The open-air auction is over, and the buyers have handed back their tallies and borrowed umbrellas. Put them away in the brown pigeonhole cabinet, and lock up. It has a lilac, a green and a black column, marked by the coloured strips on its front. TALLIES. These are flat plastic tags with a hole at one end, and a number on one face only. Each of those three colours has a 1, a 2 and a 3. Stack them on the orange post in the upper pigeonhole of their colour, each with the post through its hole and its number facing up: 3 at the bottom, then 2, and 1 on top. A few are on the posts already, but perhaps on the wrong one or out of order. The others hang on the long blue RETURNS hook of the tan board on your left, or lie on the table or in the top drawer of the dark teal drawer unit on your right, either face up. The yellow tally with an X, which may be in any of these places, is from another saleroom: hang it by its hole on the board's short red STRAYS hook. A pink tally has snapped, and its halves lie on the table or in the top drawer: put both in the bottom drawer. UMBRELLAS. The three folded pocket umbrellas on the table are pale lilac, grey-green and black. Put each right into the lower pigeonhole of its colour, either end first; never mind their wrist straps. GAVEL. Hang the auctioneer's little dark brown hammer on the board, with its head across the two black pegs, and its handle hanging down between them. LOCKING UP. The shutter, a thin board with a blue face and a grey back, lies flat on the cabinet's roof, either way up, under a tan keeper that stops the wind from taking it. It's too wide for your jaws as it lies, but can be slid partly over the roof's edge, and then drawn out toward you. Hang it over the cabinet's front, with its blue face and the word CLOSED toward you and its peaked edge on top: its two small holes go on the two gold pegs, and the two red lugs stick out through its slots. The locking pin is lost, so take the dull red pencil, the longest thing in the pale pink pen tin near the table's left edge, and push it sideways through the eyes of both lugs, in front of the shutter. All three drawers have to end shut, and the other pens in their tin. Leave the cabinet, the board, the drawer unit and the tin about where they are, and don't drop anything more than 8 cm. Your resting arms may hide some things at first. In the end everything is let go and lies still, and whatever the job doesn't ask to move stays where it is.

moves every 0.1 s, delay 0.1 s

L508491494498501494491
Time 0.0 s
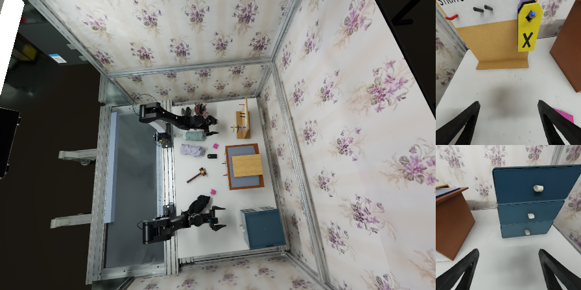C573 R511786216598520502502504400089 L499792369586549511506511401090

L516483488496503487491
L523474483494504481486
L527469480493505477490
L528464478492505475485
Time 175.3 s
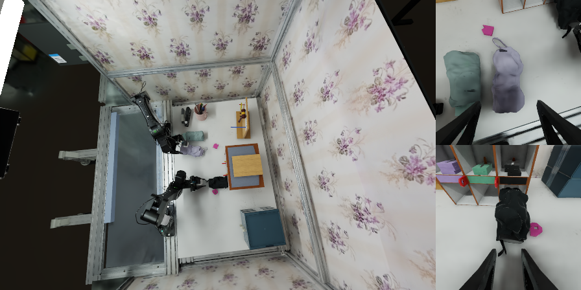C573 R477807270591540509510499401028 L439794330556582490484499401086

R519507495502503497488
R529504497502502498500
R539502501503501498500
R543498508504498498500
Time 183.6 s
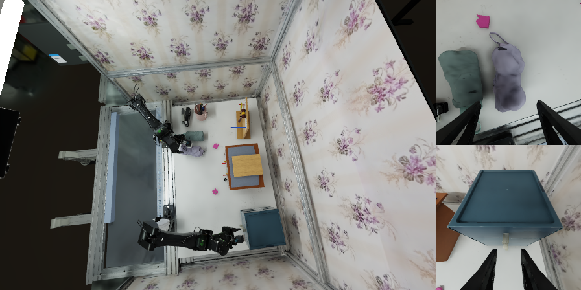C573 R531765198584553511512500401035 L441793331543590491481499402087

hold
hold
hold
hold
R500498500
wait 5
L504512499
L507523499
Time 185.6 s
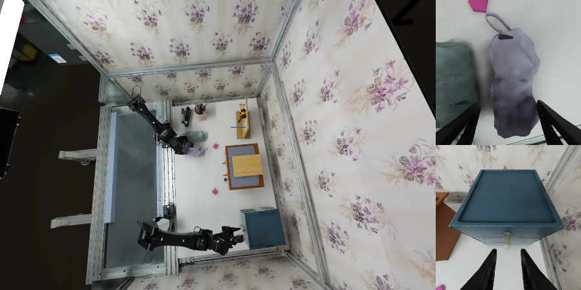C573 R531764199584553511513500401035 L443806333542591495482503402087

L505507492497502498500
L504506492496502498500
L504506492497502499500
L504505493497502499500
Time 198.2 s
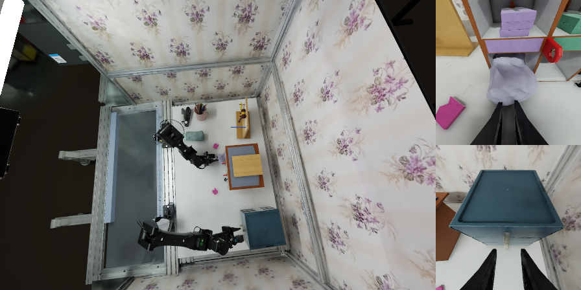C573 R531764199584553511513500401035 L502811314591540511511502401017

L525494495498503497500
L523493495498503497500
L520492495498502497500
L517493496498502497500
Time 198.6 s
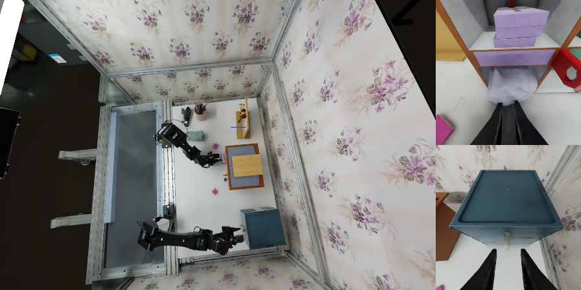C573 R531764199584553511513500401035 L507812314591540510510502401017

L516494496499502497500
L515494496499502497500
L515494497499501497500
L515493497498501497500
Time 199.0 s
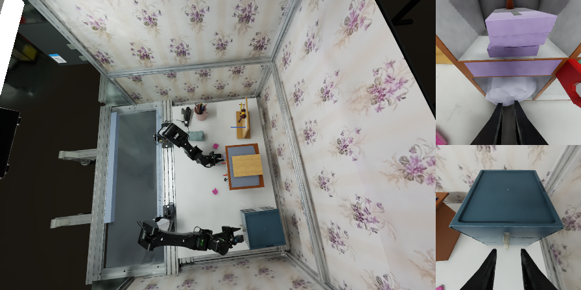C573 R531764199584553511513500401035 L511812314591540509509502400017

L513494497498501497500
L510494497498501497500
L508494497
L507494497499501498500
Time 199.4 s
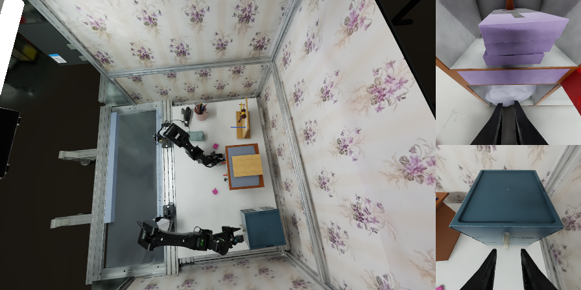C573 R531764199584553511513500401035 L512812314591540509509502400017

L507493497499501497500
L507493497499501497500
L506494497498501497500
L504494498498501498500
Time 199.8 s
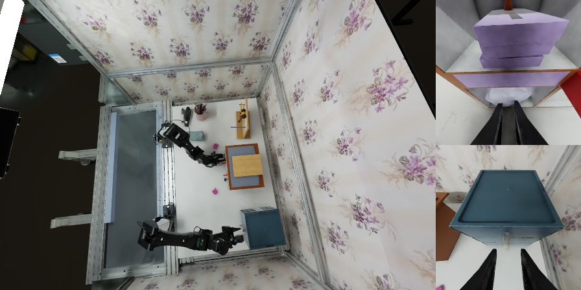C573 R531764199584553511513500401035 L513812314591540509509502400017

L503494498
L502495498
L502495498
L501496499
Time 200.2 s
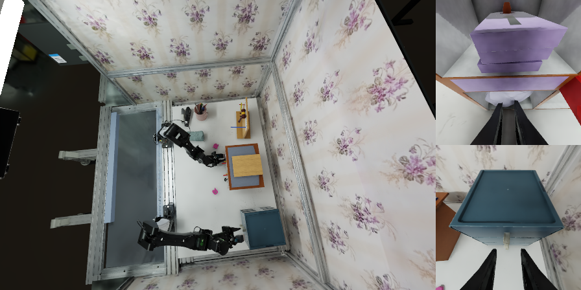C573 R531764199584553511513500401035 L514811313592539508508501400017

L501497500
L500498500
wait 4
L486494499
L473490498
L461487507500499504508
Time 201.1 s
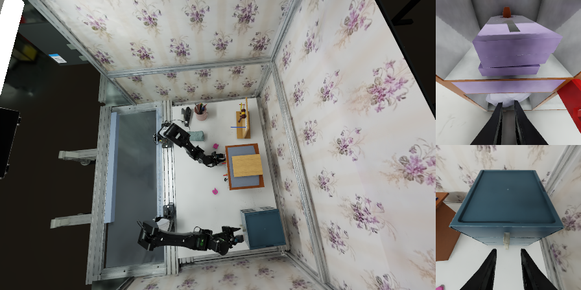C573 R531764199584553511513500401035 L513810313592539507508501400017

L457485514499499507508
L461489521500498510505
L460496526501498514511
L457504528502500518511
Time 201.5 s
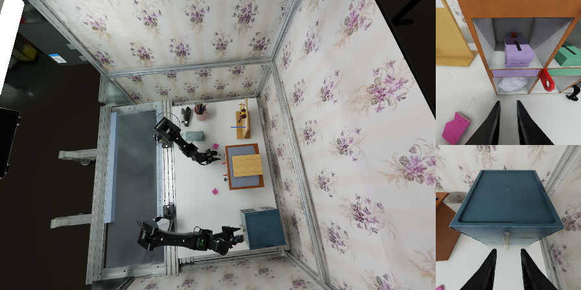C573 R531764199584553511513500401035 L503802316591541506507498400027

L453508530502501521506
L464512523502500518500
L463514523503500519512
L458517525503501521511
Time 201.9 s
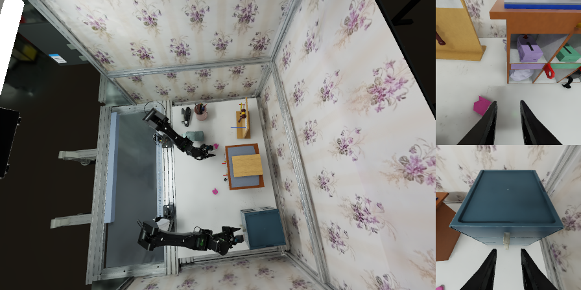C573 R531764199584553511513500401035 L493797322586551504506498400040

L451513532503501522506
L461512525502501518500
L460514524503501519511
L455517526504502522511
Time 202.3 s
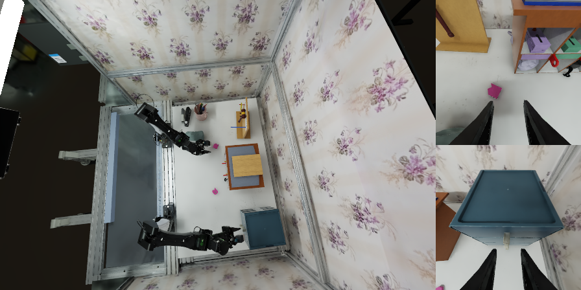C573 R531764199584553511513500401035 L485794329580560503505497400051

L449513531503501523506
L458513524503501519500
L456516524503501521511
L453518525504502523511
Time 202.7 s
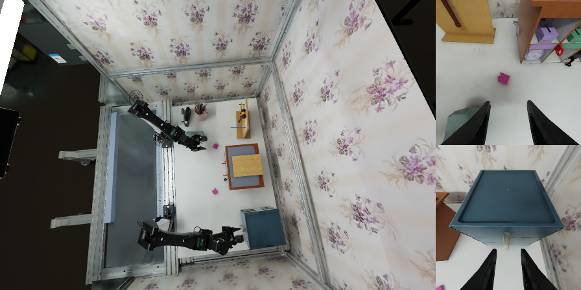C573 R531764199584553511513500401035 L475792335572570502505497400061

L449510530503502523506
L459507521503502518500
L459506520503503519511
L456505521503504521511
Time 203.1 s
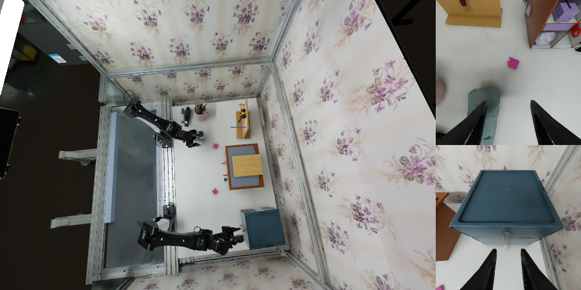C573 R531764199584553511513500401035 L467791342563578502506498400069

L451501526502504522506
L460501519502504517500
L458504517502505518511
L458506516502505519511
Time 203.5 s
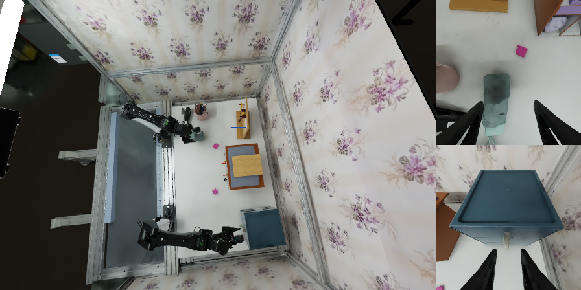C573 R531764199584553511513500401035 L457789350552585502505499400082

L459503517501504519506
L462501514501504516500
L466503510500505515500
L472510505500505513500
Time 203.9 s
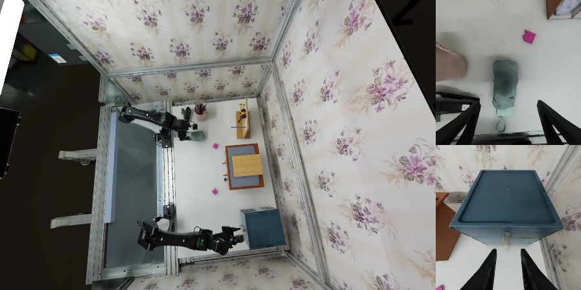C573 R531764199584553511513500401035 L449788356543590502505500400088

L478513502500504510500
L483515500500503508500
L484517500500502507500
L484519501500501508500
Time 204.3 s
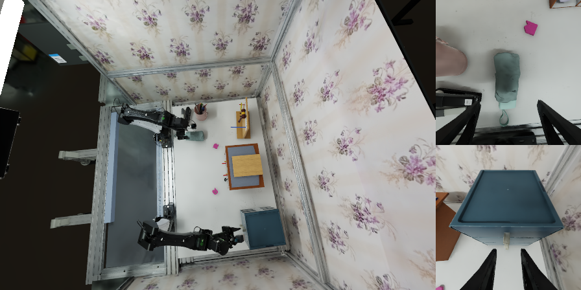C573 R531764199584553511513500401035 L447789356540592501503500400088

L486519501500501507500
L488518501500501506500
L489515501500501506500
L490511500500501505500
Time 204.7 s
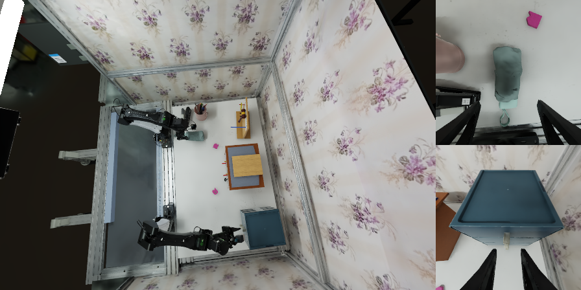C573 R531764199584553511513500401035 L445792357538593501503500400088

L491509500500501505500
L490509499500501505500
L490509499500501505500
L490509499500501505500
L490508500500501505500
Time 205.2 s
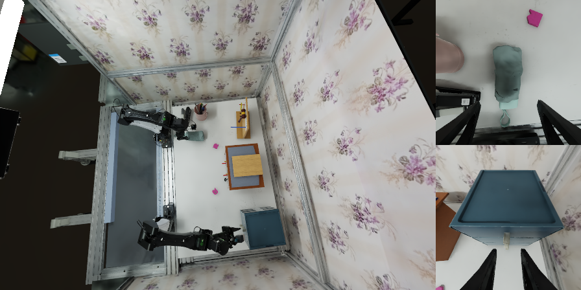C573 R531764199584553511513500401035 L445793357537593501502500400088

L492506500500501504500
L494504500
L496502500
L498501500
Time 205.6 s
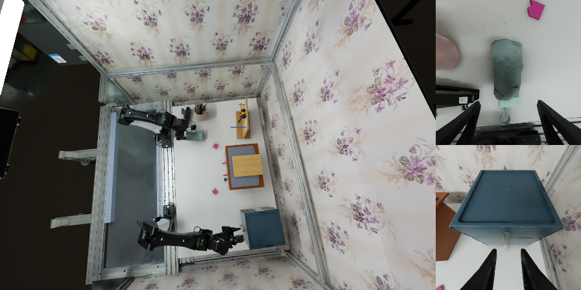C573 R531764199584553511513500401035 L443794357534594501501500400088

hold
hold
hold
L501513501
L502523502500501500500
